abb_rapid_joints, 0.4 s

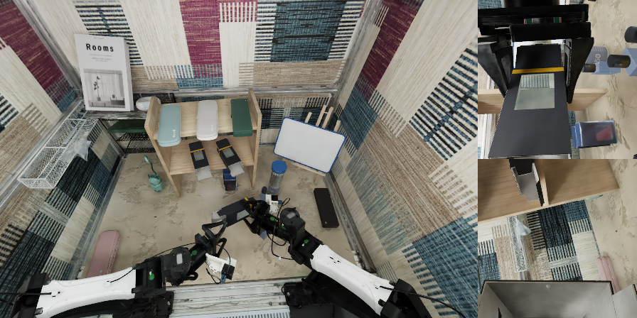R joints 39 52 24 21 -15 98, 242 -65 228, 60 79 -14, -22 0 -97, 61. L joints -76 53 30 10 -29 78, 157 8 235, 66 -72 -22, -23 9 -97, 92. Camera -83 -31 900, 64 -4 -77, -6 -100 0
T_ROB_R: MoveAbsJ [39.0,52.4,23.6,21.4,-15.0,97.6], vmax, fine, tool0;
T_ROB_R: g_MoveTo 61.3;
T_ROB_L: MoveAbsJ [-75.9,52.5,29.6,9.9,-28.6,78.4], vmax, fine, tool0;
T_ROB_L: g_MoveTo 92.4;

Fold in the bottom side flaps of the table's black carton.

T_ROB_R: MoveAbsJ [39.0,52.5,23.7,22.5,-15.2,97.5], vmax, fine, tool0;
T_ROB_R: g_MoveTo 58.1;
T_ROB_L: MoveAbsJ [-75.8,51.7,28.8,14.0,-28.5,78.1], vmax, fine, tool0;
